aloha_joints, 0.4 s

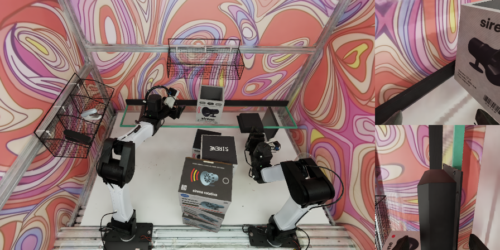R joints 12 98 29 68 16 90, 437 -265 166, 100 -9 -2, -2 0 -100, 56. L joints -13 110 82 13 22 10, 548 119 248, 79 -56 -23, -59 -81 -6, 69. Camera -155 54 881, 66 2 -75, 3 -100 0
[-0.234, 1.912, 1.431, 0.224, 0.389, 0.168, 0.74, 0.204, 1.710, 0.509, 1.193, 0.287, 1.573, 0.61]

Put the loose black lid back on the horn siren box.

[-0.234, 1.912, 1.431, 0.224, 0.389, 0.168, 0.75, 0.201, 1.738, 0.589, 1.131, 0.293, 1.574, 0.62]
